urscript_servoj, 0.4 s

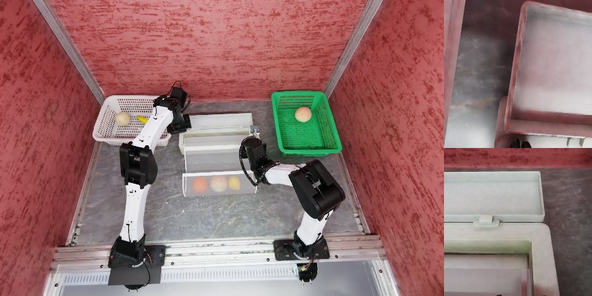R joints 28 103 46 28 25 12, 441 -152 89, 90 -1 -44, 1 -100 3, 22. L joints -17 138 132 -68 -1 -27, 508 153 90, 26 -5 -97, 17 -98 10, 0. Camera -115 -1 948, 52 -2 -85, -4 -100 0
servoj([0.4942, 1.8018, 0.8015, 0.4839, 0.4397, 0.2107]) # right
rq_move(194) # right
servoj([-0.2910, 2.4160, 2.3082, -1.1912, -0.0207, -0.4763]) # left
rq_move(255) # left

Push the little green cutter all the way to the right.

servoj([0.4556, 1.7913, 0.7722, 0.4596, 0.5248, 0.2139]) # right
rq_move(207) # right
servoj([-0.2935, 2.4580, 2.2945, -1.2274, -0.0357, -0.4764]) # left
